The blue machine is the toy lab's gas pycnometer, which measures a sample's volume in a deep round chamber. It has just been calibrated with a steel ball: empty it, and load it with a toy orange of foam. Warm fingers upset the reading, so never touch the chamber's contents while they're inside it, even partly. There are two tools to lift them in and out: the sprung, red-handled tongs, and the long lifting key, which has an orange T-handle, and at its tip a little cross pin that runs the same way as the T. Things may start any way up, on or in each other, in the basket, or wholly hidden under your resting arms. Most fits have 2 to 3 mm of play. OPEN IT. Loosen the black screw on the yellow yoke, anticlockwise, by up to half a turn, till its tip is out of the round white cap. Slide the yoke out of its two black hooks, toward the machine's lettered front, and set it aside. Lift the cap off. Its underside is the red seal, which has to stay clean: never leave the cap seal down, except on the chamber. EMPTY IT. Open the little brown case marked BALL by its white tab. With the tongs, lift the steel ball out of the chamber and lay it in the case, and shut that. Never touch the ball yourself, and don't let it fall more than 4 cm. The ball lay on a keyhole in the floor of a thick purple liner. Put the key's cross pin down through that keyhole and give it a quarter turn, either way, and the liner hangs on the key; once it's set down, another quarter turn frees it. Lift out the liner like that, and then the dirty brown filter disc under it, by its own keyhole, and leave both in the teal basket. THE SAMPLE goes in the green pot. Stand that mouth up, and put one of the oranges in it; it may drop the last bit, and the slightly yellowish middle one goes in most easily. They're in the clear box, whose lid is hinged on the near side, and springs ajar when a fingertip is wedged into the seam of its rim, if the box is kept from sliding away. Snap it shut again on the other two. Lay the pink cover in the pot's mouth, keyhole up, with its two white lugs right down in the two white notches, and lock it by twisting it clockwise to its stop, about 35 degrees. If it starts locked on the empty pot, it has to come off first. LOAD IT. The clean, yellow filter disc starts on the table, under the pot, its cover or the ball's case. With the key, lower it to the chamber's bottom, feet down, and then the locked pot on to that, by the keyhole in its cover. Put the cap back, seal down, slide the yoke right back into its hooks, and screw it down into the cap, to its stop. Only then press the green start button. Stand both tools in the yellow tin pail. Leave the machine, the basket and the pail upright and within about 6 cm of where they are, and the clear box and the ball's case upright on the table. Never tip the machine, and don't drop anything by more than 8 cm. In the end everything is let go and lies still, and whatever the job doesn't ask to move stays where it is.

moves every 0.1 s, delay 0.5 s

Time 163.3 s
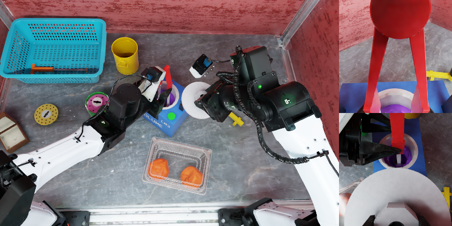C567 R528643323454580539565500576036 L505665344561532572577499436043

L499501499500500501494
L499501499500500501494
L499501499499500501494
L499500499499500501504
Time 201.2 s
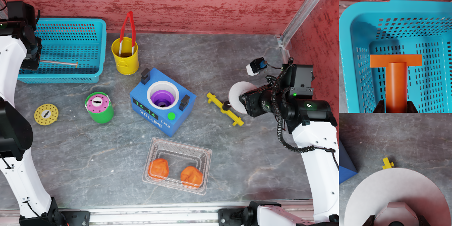C567 R567664337477580556593500538036 L394675370460586532512471595018

L528496470496528501490
L529496471497530502490
L528500474498530502490
L529504476498531502490
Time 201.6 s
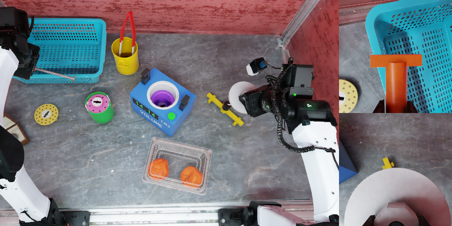C567 R567664337477580556593500538036 L397670361464587534529475593018

L529508477498531502490
L528509478498531502490
L528510478499531502490
L527511478500531502490
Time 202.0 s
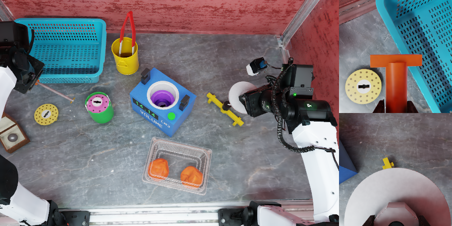C567 R567664337477580556593500538036 L403671347471589536554484583018

L528513478500531502490
L528514479501531502490
L527517481502531502490
L527520483502531502490
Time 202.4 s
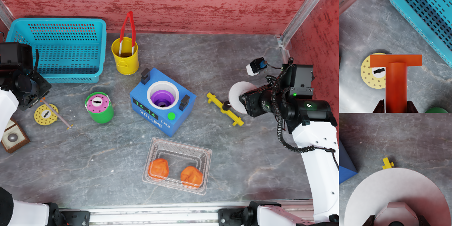C567 R567664337477580556593500538036 L408675337477590537573491568018

L526524485503530502490
L526527488504530501490
L521517496504523500490
L520518499504521499490
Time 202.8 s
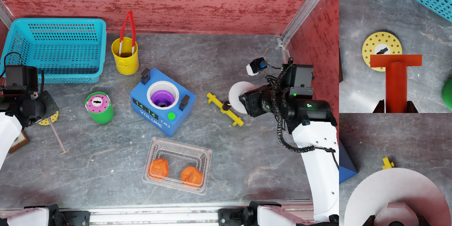C567 R567664337477580556593500538036 L414682326484591539589496546018

L520520500505520499490
L519523497504518499490
L518527496503517499490
L517528502505515498490
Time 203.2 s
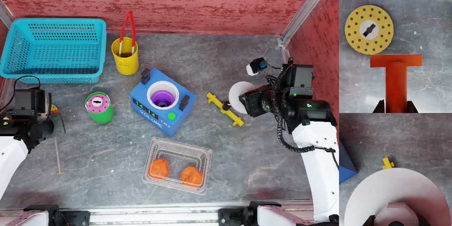C567 R567664337477580556593500538036 L419692317491592539597500523018

L515519506505512497490
L513516507504508497490
L512513509503506496490
L511513506502504496490
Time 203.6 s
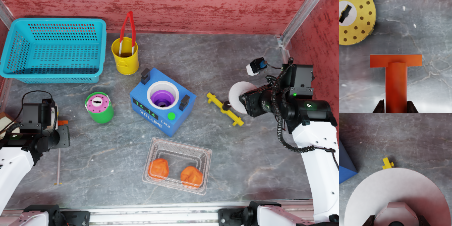C567 R567664337477580556593500538036 L421703313495592539600503506018

L510512502500504496490
L510505503501503496490
L510501505502503496490
L510501505501503496490
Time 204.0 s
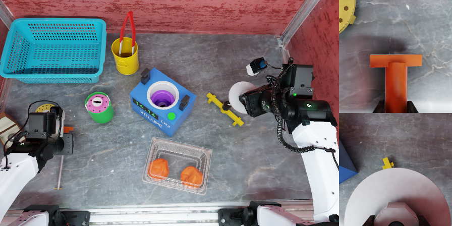C567 R567664337477580556593500538036 L422708312496591540600504501018

L510501504501503496490
L510501503501503496514
L510501503500503496506
L508501503500502497500
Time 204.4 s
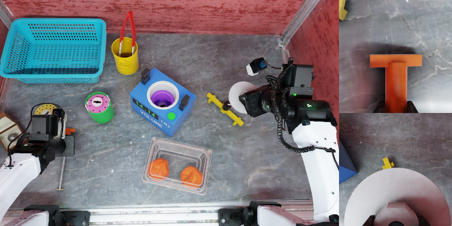C567 R567664337477580556593500538036 L422711311496592540600504501018

L506501501
L503499502
L501499502
hold
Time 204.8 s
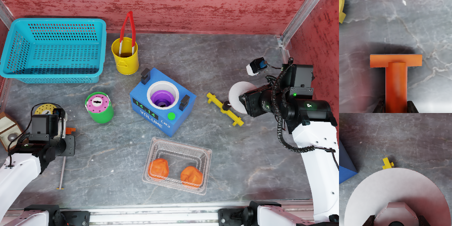C567 R567664337477580556593500538036 L424711312499592540600502499026

L499499501500499500511
L499499501500500500511
L499499501500500500507
hold
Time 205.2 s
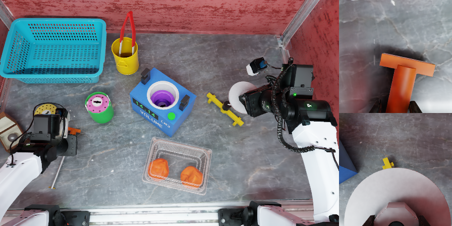C567 R567664337477580556593500538036 L425711312501592540600500498024

hold
L499498501
L499495496498500500500
L499491490495500500500
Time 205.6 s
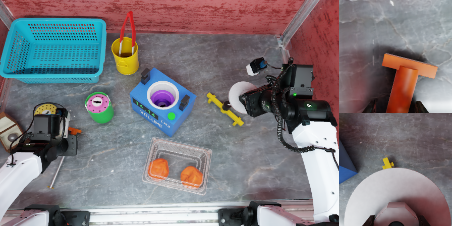C567 R567664337477580556593500538036 L425711312501592540600500498035

L500479490496500500500
L500468492
L500466498501500500500
L500471502502500500500
L500486498
L500495495
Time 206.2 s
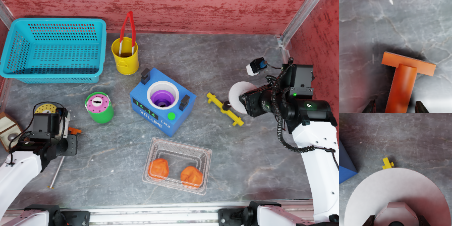C567 R567664337477580556593500538036 L425709311501593538600500497035

L499499495
L499498496
L500498498
L500497498
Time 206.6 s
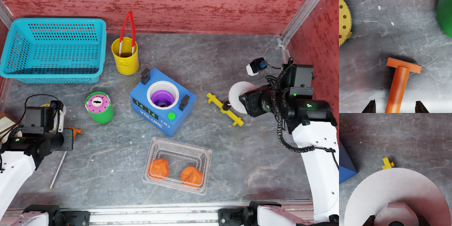C567 R567664337477580556593500538036 L425699314501591541600500498035

L500497499
L500498500
hold
hold
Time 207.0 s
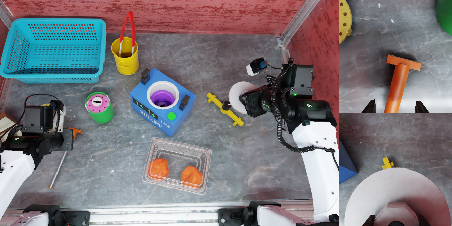C567 R567664337477580556593500538036 L425699313501592540600500498035

hold
L493494497497500503500
L487489493494500505500
L475476497493500508487
